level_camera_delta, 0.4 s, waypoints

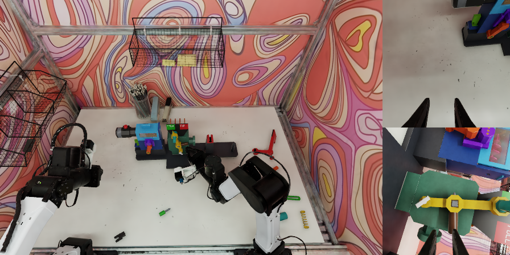R -12 777 521, -55 15 82, -24 -97 1, 20. L -344 700 379, 3 79 61, 100 1 -7, 31. Camera 880, 0 77 64, 100 0 0

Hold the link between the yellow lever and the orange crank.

R509487486503500502499 L500500500500500500499
